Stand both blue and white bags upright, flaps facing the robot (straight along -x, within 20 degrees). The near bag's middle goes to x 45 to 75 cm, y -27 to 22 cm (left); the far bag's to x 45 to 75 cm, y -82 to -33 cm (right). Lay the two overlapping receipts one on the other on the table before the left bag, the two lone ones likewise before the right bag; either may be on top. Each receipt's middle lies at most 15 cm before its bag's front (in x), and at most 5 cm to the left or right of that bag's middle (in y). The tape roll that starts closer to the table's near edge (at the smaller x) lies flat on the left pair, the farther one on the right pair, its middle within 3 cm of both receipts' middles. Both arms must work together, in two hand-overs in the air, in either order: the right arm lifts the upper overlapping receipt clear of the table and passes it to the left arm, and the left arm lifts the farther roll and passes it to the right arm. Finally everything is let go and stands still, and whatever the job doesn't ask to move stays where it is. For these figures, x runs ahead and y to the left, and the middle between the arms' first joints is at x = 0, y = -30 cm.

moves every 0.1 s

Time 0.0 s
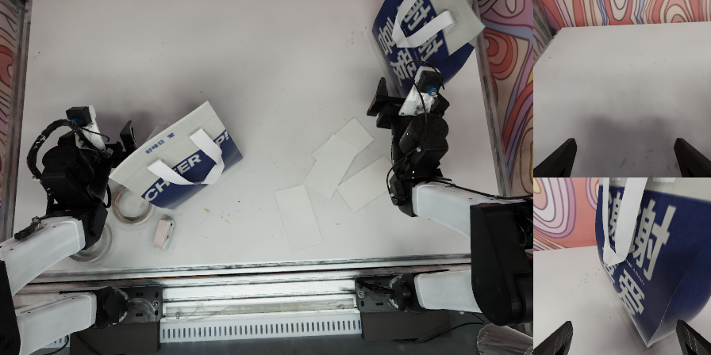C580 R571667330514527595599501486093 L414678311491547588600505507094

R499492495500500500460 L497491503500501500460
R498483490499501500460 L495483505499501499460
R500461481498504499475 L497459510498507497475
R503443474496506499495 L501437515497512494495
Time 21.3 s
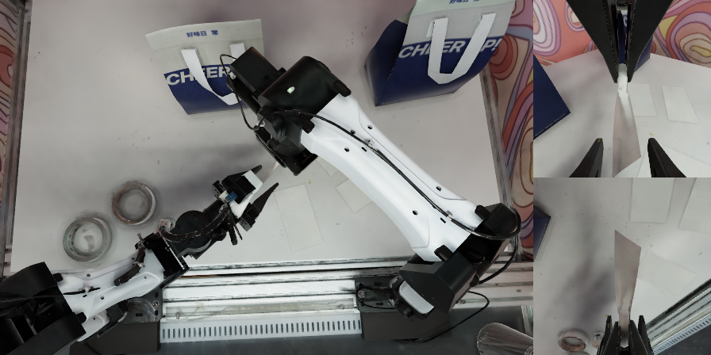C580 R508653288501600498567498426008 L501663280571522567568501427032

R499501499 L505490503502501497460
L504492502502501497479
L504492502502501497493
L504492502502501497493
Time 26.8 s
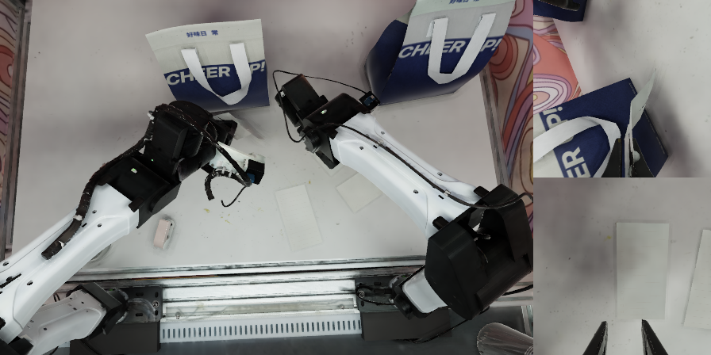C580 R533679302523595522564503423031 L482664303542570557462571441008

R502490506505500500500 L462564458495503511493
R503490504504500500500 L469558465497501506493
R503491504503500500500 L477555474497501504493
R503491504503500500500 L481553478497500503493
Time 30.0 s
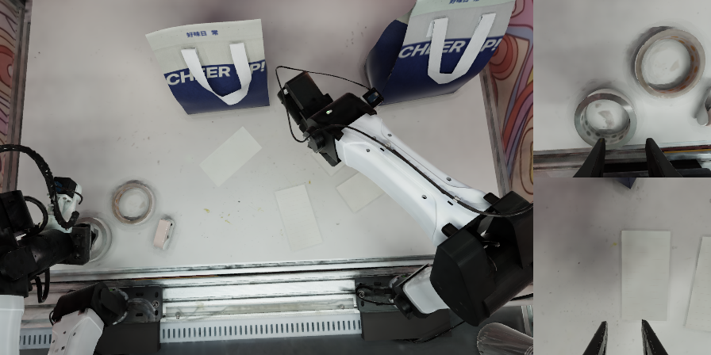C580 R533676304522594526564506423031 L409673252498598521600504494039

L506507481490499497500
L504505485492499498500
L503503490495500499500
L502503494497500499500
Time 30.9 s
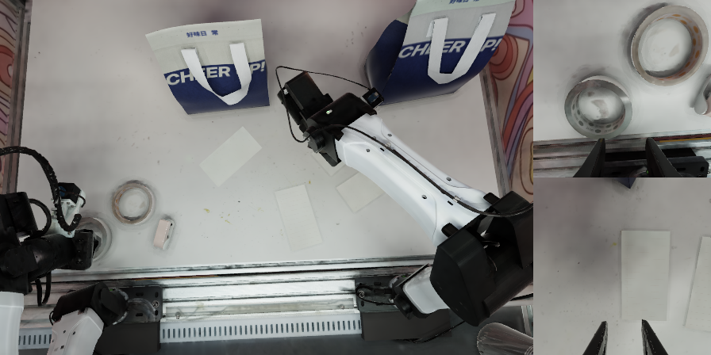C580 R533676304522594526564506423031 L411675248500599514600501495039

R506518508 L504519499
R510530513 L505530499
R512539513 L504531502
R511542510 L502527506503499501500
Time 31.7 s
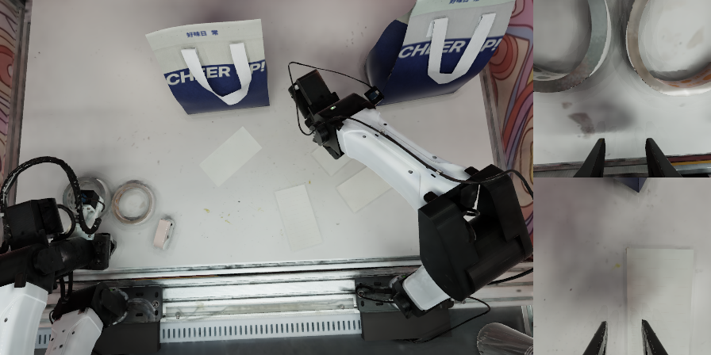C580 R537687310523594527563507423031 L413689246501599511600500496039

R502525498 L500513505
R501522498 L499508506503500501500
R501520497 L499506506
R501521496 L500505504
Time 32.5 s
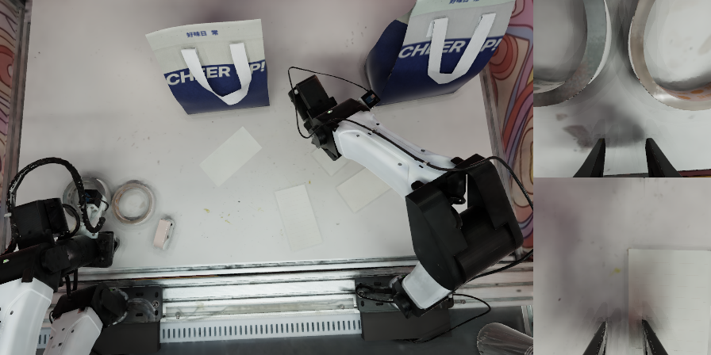C580 R537693311522594528564507423031 L412692248500599513600500496039

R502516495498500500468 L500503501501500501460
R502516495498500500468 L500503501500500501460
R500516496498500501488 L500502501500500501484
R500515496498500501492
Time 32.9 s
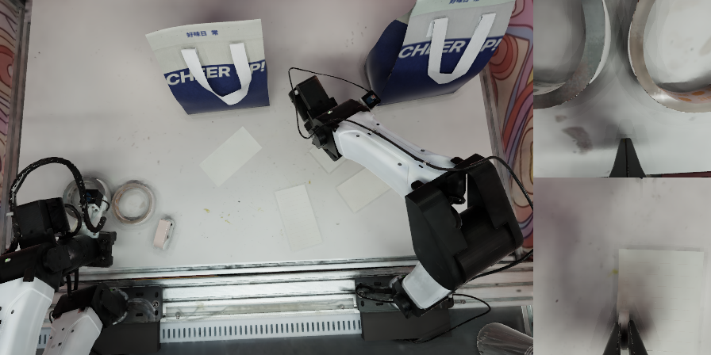C580 R538693310523593527564507423008 L412692248500599513600501496000

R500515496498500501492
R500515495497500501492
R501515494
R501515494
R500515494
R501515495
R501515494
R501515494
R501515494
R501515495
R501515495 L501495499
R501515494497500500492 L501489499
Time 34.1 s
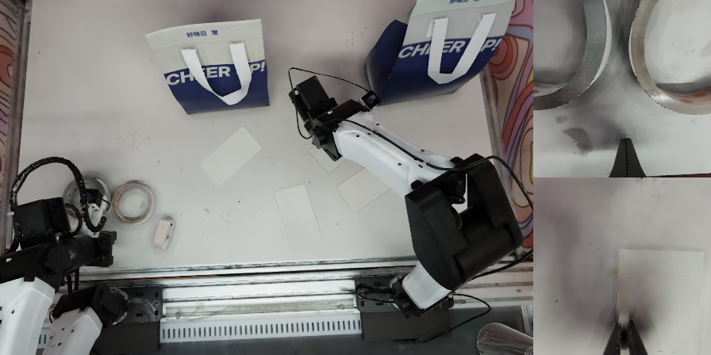C580 R538693310523593527564507423008 L412693248500599513600501496000

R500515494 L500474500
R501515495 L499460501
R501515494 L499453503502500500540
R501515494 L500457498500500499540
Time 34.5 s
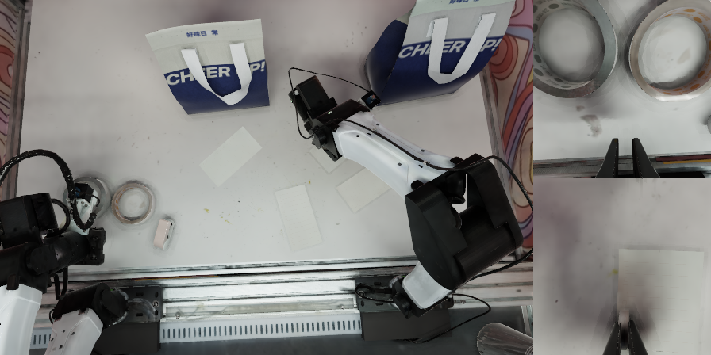C580 R538693310523593527564507423008 L412682250499599516600502496027

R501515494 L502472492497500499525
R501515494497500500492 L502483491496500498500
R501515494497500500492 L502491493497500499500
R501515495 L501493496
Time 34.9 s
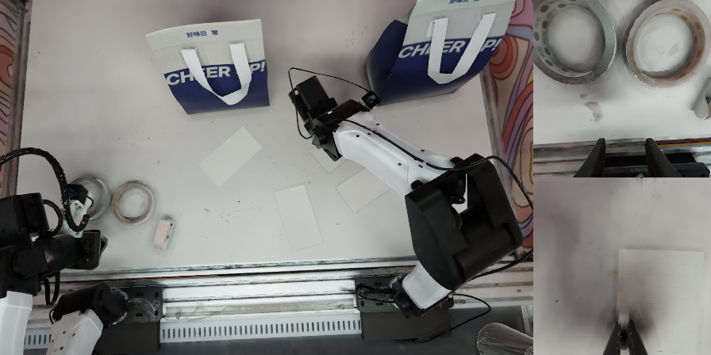C580 R538693310523593527564507423008 L412678248500599513600501496039

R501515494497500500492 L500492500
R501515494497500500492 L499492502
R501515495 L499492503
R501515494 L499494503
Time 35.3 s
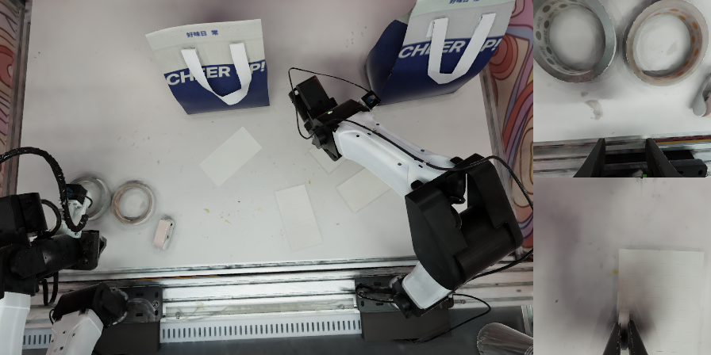C580 R538693310523593527564507423008 L412676248500599513600501496039

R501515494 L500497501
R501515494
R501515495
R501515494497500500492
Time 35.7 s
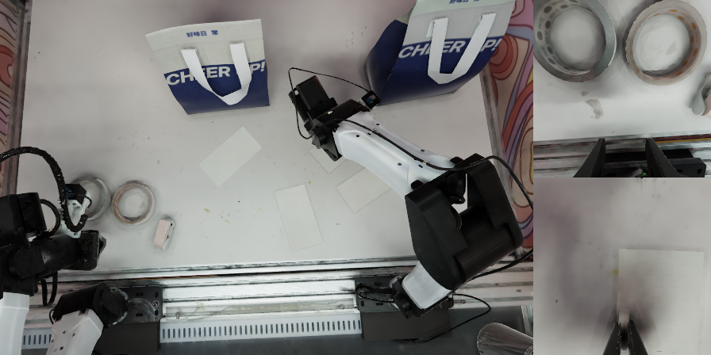C580 R538693310523593527564507423008 L412676248500599513600501496039

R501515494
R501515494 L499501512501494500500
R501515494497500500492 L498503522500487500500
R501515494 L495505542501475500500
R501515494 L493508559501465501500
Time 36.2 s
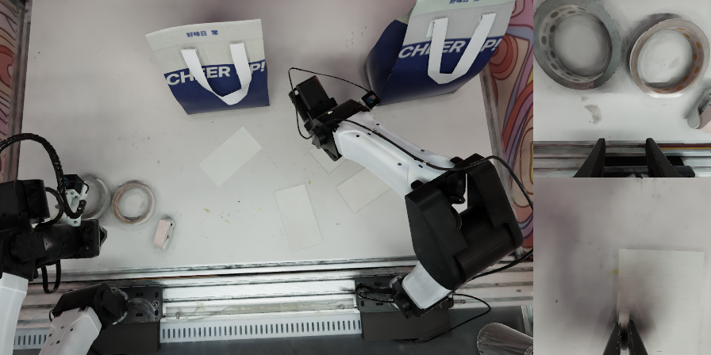C580 R538693310523593527564507423008 L412677254500600509600499508039

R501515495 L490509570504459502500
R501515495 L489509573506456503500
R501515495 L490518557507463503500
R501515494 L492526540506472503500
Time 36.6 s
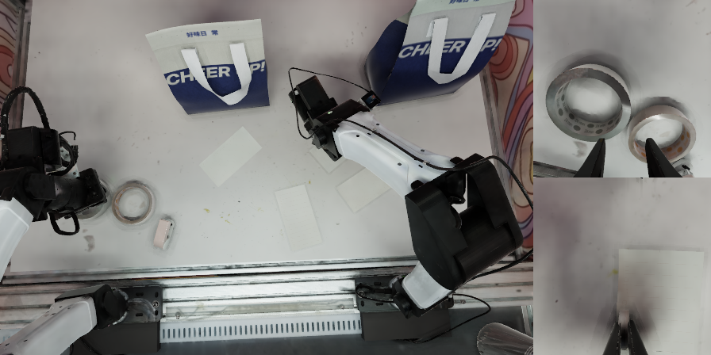C580 R538693310523593527564507423008 L409682273496600508590500543039

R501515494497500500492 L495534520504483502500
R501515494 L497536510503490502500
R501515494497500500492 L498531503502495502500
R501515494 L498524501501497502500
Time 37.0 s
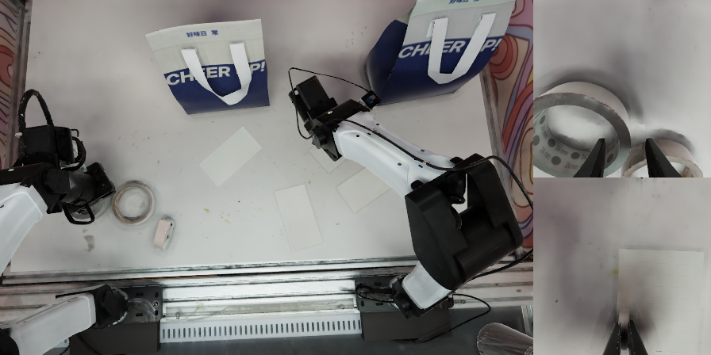C580 R538693310523593527564507423008 L409690276495599509585499553039

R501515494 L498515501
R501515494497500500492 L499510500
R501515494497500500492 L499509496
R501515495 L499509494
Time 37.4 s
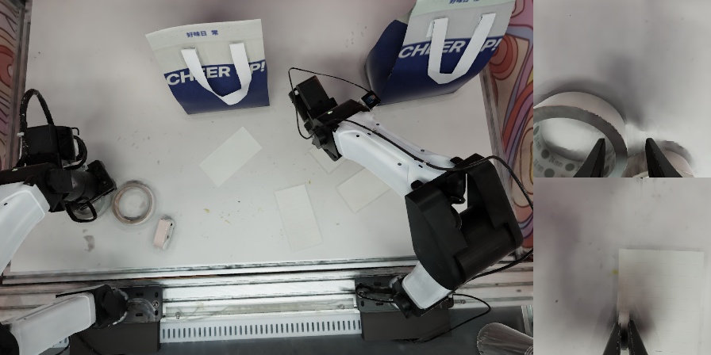C580 R538693310523593527564507423008 L408691278495599512584498554039

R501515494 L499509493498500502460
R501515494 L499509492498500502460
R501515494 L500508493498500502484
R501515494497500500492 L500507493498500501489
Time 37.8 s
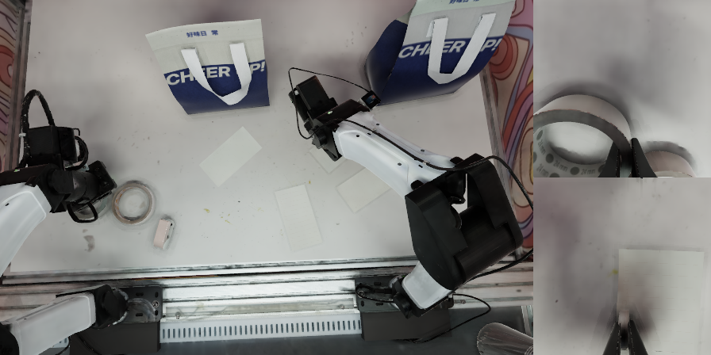C580 R538693310523593527564507423008 L408692278493599512584499554012

R501515495 L500507493498500501489
R501515494 L500507493498500501489
R501515494 L500507493
R501515494497500500492 L500507493
R501515494 L500507493
R501515494497500500492 L500507493
R501515494497500500492 L500507493
R501515495 L500507493
R501515494 L500507493
R501515494497500500492 L500507493
R501507493 L500507493
R502499492497500500492 L500507493
R504480490 L500507493
R507461488 L500507493
R504445485 L500507493
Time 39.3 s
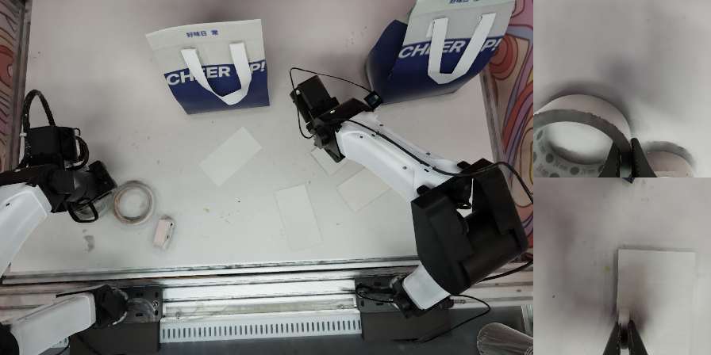C580 R539689308524594526564505423008 L408692278493599512584499554012

R499434487 L500507493
R479446482499499501492 L500507493
R462463475496498499492 L500507493
R440483469494497497492 L500507493
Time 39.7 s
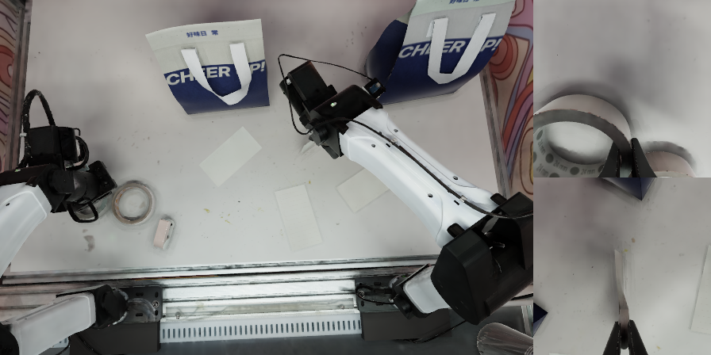C580 R530671306520594529566509425008 L408692278493599512584499554012

R431494469494499496492 L500507493
R430503470493501495492 L500507493
R432504470494502494492 L500507493
R434502473496503495492 L500507493
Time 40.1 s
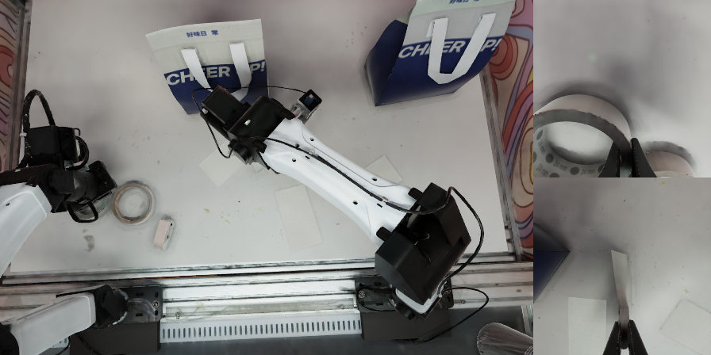C580 R502671298520594527570505429008 L408692278493599512584499554012

R436501475497503495492 L500507493
R447507486500503498492 L500507493
R458513497502503500492 L500507493
R473520511505504502492 L500507493
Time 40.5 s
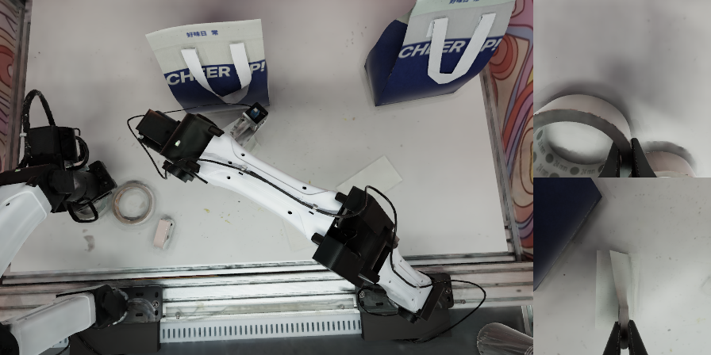C580 R481674294517594528571508430008 L408692278493599512584499554012

R476523524509504506492 L500507493
R481528525509503505492 L500507493
R483531525508502505492 L500507493
R490537517504502501492 L500507493
